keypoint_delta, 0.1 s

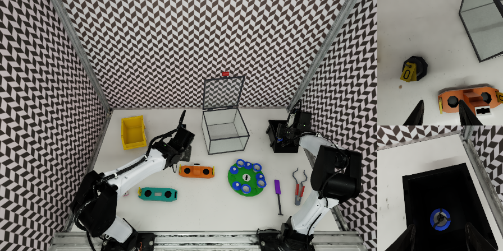R 481 777 593, 16 72 68, 97 0 -23, 59. L -42 732 455, 8 80 60, 99 2 -16, 44. Camera 886, -1 77 63, 100 1 0

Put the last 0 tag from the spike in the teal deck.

R500500500496501501504500499 L474500506523471521525476531
